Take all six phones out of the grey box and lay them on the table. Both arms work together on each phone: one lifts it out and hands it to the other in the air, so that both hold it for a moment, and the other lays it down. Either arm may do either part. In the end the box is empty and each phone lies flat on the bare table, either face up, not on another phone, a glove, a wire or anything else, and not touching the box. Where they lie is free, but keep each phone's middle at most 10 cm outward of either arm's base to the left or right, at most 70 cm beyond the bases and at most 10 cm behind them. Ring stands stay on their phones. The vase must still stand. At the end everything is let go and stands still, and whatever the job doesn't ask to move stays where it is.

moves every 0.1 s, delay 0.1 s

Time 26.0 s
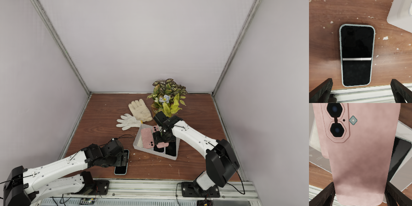C549 R507693335481598510596517522075 L444702311519596519598481501094

R460479486501505532490 L534459515498508470500
R455473490503506534490 L537456518500508468500
R453467492504506535490 L539453519502508467500
R453464493504505536490 L539452520502509467500
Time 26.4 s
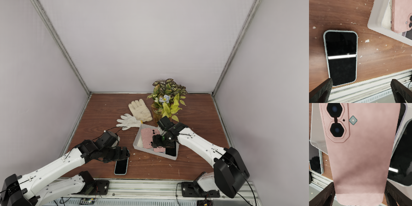C549 R499693328457590509590542511075 L450694316543589513590456502094

R456462495504505537490 L539451520503509467500
R459460497505506537490 L538449522503508466500
R461457498505505538490 L538447521504508465500
R462454499506505538490 L537445522505507465500
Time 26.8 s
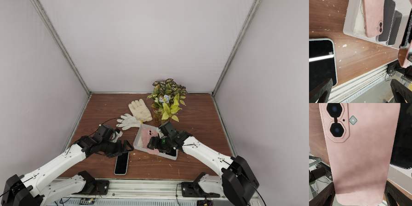C549 R492690325436576513577564503075 L458688322564576509576435503094

R465451501506505539490 L536445521505507465500
R468448502507505540490 L534445521505506465500
R471445504508505540490 L531449520504506465500
R474442504509504541490 L528454517504506465500
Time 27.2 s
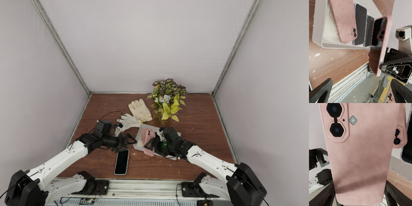C549 R487688324420558519557582494075 L466679328583556508556417502094

R477440505510504541490 L524460513503506465500
R481438505511504542490 L522461512504506466500
R484437505512505542490 L519461512505506465500
R486437504513505542490 L517460511507506465500
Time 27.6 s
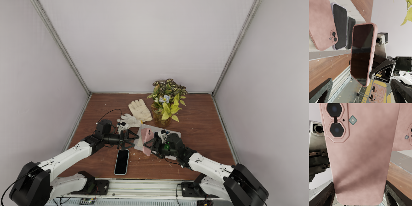C549 R484685324410535527533594488075 L471678332594532506532406508094

R488439504513504538490 L514460509509506469500
R491439504514504535490 L512457507511506472500
R493438505515503529490 L511455505513505479500
R496441503516502523490 L511458502513505485500
